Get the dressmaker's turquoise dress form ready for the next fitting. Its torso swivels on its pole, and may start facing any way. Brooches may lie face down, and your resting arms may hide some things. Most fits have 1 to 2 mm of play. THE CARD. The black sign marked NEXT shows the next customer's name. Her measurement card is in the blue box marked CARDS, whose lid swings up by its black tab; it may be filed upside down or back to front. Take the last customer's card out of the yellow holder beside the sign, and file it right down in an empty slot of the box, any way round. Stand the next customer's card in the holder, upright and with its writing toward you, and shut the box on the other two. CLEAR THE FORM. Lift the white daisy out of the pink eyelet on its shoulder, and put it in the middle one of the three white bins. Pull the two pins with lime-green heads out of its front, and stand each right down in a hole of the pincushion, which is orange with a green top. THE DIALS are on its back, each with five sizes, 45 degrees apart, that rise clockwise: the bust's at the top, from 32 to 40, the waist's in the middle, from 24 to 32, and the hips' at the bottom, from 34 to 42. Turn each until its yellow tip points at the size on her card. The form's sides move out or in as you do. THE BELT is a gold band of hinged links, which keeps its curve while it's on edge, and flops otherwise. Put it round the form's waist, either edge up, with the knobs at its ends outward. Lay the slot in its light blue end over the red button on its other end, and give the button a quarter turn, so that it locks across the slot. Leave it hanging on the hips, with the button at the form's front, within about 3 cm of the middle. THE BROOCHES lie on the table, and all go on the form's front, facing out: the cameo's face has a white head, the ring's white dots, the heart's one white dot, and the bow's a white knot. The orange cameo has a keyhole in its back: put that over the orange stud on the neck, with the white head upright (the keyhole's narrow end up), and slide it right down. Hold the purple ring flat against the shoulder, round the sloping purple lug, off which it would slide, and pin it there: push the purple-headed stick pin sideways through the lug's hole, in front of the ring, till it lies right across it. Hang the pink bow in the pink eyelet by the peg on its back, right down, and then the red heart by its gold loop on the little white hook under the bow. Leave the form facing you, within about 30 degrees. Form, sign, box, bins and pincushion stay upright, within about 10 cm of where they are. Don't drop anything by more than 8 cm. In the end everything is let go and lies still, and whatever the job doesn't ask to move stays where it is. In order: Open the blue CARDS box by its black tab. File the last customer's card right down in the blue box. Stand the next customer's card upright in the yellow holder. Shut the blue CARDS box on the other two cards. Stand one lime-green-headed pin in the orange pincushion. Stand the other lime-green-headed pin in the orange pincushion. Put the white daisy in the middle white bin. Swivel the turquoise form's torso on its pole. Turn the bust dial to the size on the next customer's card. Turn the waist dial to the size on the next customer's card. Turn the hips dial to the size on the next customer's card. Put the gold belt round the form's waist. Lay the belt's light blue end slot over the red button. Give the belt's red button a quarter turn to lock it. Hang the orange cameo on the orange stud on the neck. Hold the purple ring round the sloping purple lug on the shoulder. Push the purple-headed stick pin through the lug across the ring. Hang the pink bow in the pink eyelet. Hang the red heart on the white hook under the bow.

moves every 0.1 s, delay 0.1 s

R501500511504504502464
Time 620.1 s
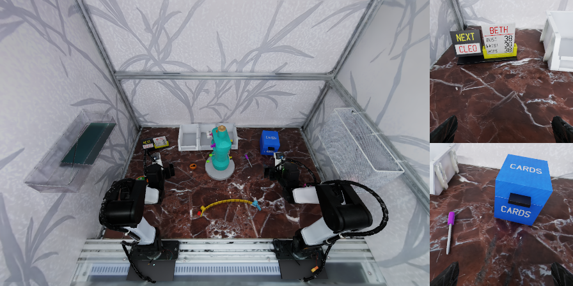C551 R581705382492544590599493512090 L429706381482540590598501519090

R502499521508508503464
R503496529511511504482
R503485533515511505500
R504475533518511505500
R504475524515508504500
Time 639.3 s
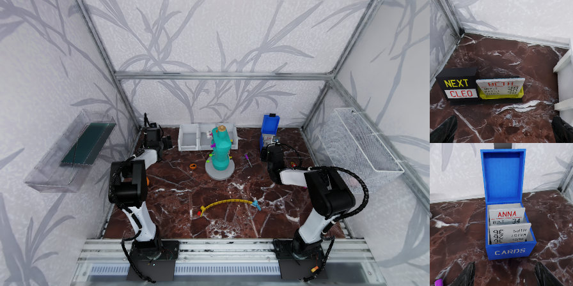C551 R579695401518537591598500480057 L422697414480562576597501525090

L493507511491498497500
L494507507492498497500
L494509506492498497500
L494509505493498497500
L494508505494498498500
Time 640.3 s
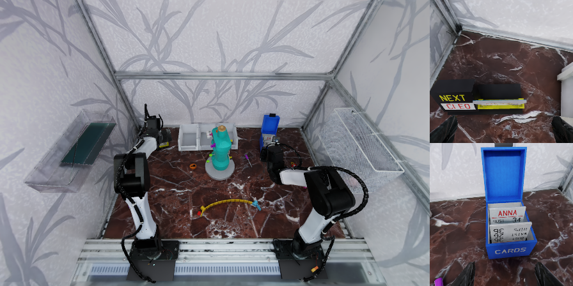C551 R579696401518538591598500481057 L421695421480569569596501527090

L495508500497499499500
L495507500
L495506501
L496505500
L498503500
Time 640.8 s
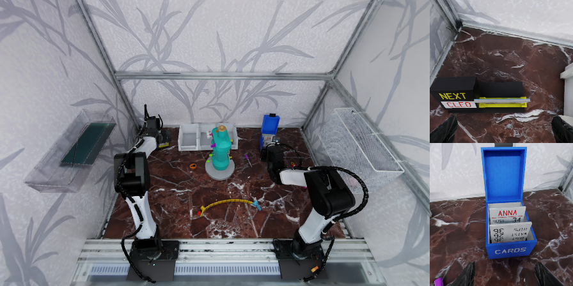C551 R579696401518538591598500481057 L420697420480571567596501528090

hold
hold
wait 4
L498507506502500500500
L497512510503500500500
L497513511504500500500
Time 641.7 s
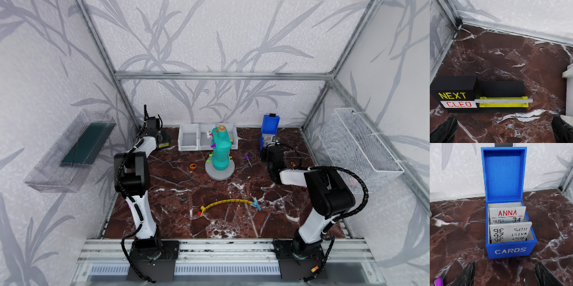C551 R579696401518538591598500481057 L419699421480572567596501528090

L496511512504499500500
L496505512504500501500
L496504512504500501500
L497500511504500501500
L497499510504500501500
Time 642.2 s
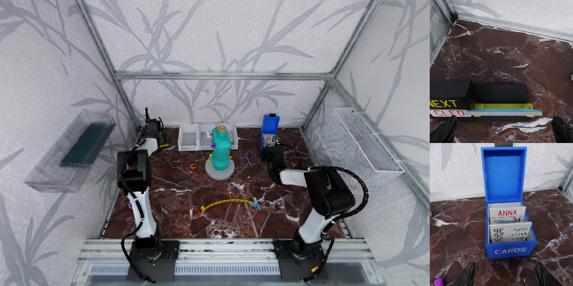C551 R579696401518538591598500481057 L419705424480571567596500528090

L497498511504500501500
L496499511503500501500
L496501511
L497500508
L498499505
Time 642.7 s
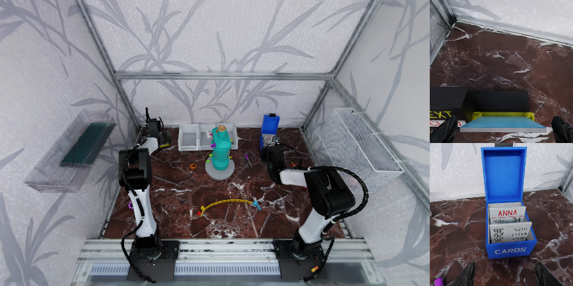C551 R579696401518538591598500481057 L418706427480571568596500528090

L499497504
L499496504
L499496504
L499496504
L499497503
L499497502
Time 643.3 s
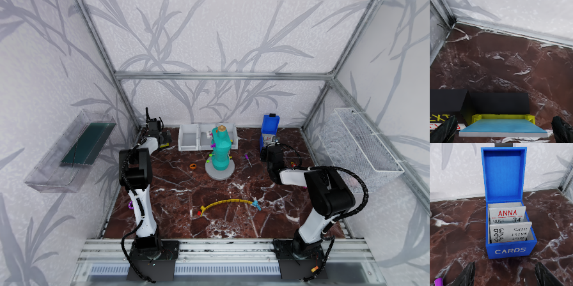C551 R579696401518538591598500481057 L418706427480570569596500528090

L499499501
hold
hold
hold
L500501499500500500477
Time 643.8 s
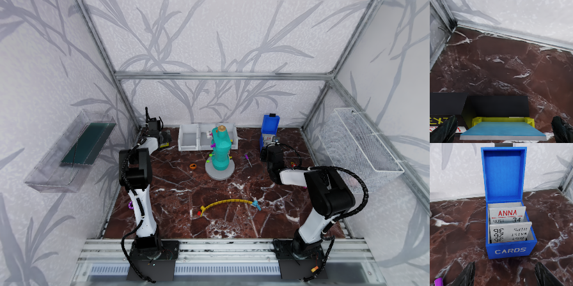C551 R579696401518538591598500481057 L418705428480569569596500529090

L500501499500500500477
L500501499500500500488
L500501499500500500495
L500501499500500500495
hold
L500493498499500500506
L500484498
L500471498
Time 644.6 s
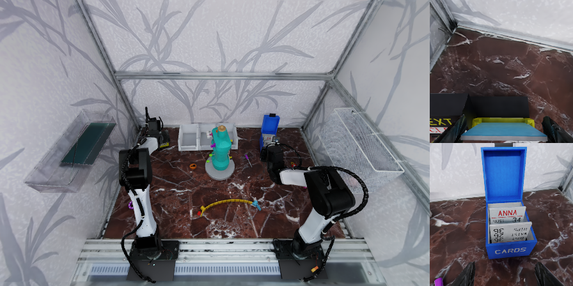C551 R579696401518538591598500481057 L417705428480569569596500528072

L500458498
L500461498
L501468497
L501473496
L501475497
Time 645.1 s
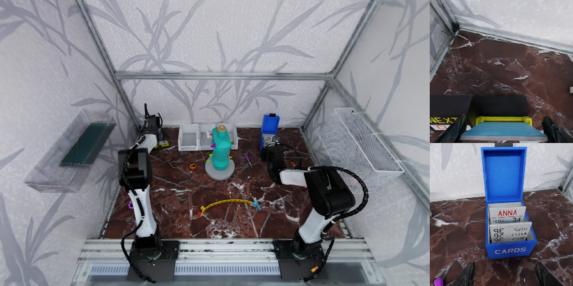C551 R579696401518538591598500481057 L417701428480571568596501529072

L500474497
L501474497
L501476498
L500483499
L500493501
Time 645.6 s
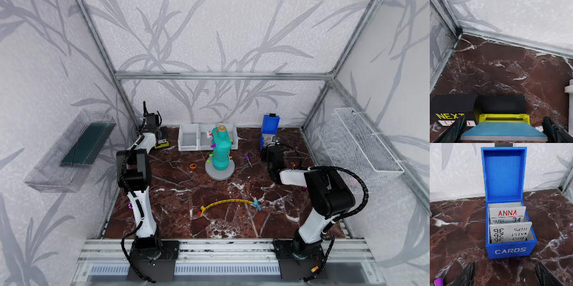C551 R579696401518538591598500481057 L417694428479569569596500528072

L500502501
L500506500
L500505501
L500505501
L500505501
L500505501
L500505501
L500504501
L500504501
L500504501
L500504501
L500504501
L500504501
L500504501
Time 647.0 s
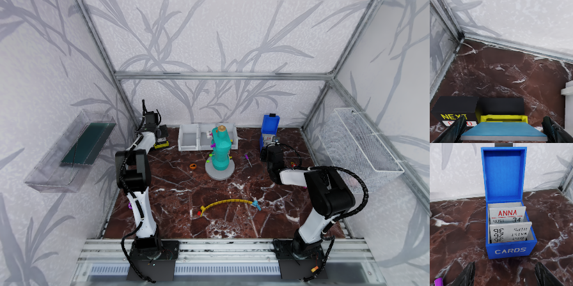C551 R579696401518538591598500481057 L417694428479569569596500528072

L500504500
L500503500
hold
hold
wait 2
R499500500500500500530 L518497483501502492500
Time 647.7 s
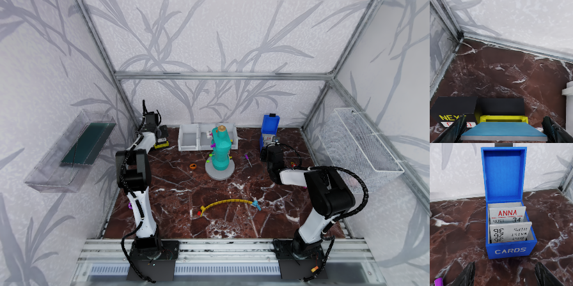C551 R579696401518538591598500481057 L417695428479569569596500528072

R500500500500500500530 L535494467501504485500
R491492485498498510515 L548487452502504478500
R482483471496495520500 L553466452506504475500
R474474458495493528500 L557455456510504473500
R469470452495492533500 L556457457510503471500
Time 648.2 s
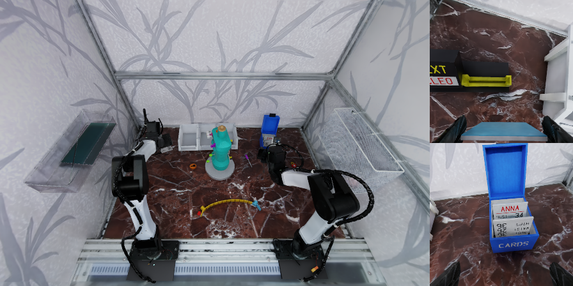C551 R576691396510540591598512483087 L430696411497574568594479526072

R467478450493491534500 L556467455507503470500
R468488448489490534500 L556473453505503470500
R467492447487490534500 L558474453505504470500
R467490446487490535500 L558473452505504469500
R467488446487490535500 L558470454506504469500
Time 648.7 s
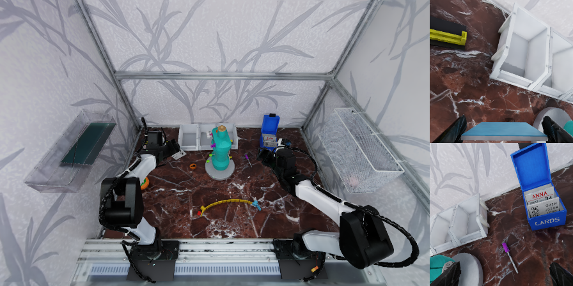C551 R564676379483541590586551493087 L450690391524567570582447522072

R468488446487490534500 L558470455505504468500
R468488447487490534500 L559470456505504467500
R468488447487490534500 L558470457505503466500
R468487447487490534500 L558470459505503466500
R469486448487490534500 L558468462505503465500
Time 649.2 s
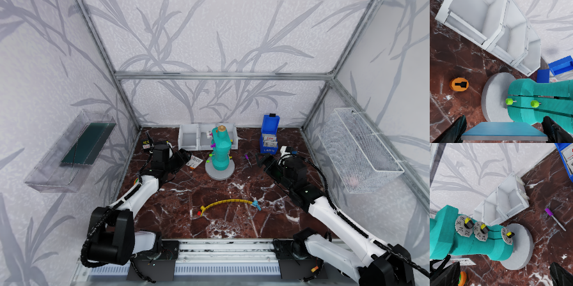C551 R552666360455534583558581497087 L472684373549551571558420517072

R469484451488491534500 L557466467505503465500
R470484454488492533500 L555465471505502464500
R470493477490495525500 L552464476505501464500
R472500500492498517500 L550463480505499464500
R484502511496501510500 L548460487506498463500
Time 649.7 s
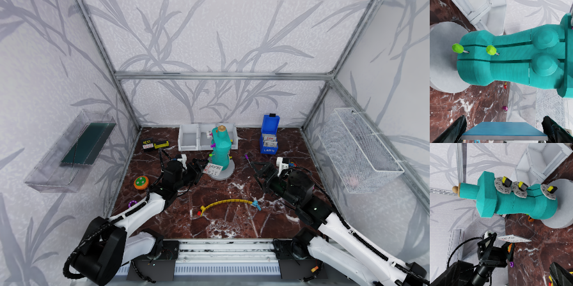C551 R539659346435523573527596494087 L496678359570527566524404514072

R493501509498502506500 L547461492506498463500
R500493502501502505500 L544462498505497463500
R501488500503502505500 L543458499506497462500
R502491499503501504500 L526458501507496469500
R502492499503501503500 L509457503508496477500
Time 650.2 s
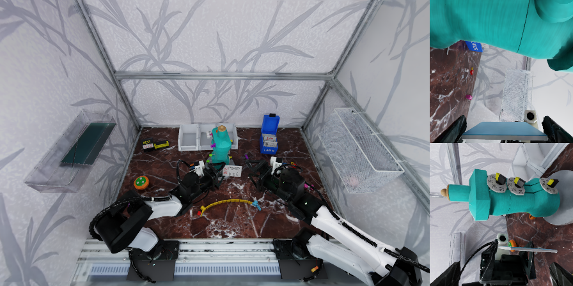C551 R537662349436524572525596489087 L517678355577505564492402516072

R501494499 L497455504508496483500
L496464504507496488500
R500503500 L497474502505497492500
R500504499 L497479501504498494500
R500503499 L498483500503499496500
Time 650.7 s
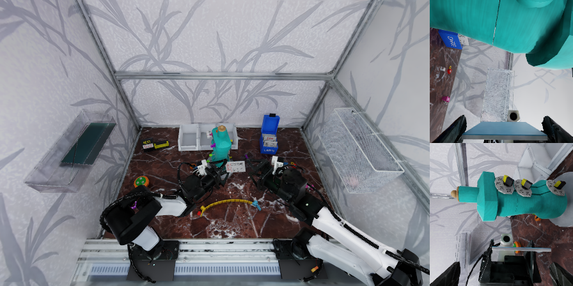C551 R537660349436521574522597491087 L517669356574492567480403510072

L499487499502500498500
L500492499
L501498499
L501504500
L501505499
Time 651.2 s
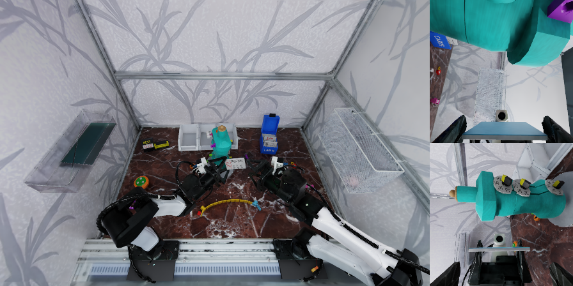C551 R537660349436522573523597491087 L517665356573487567476403508072

L501505500
L501505499
L500505500
L500504500
L500502500
L500502499
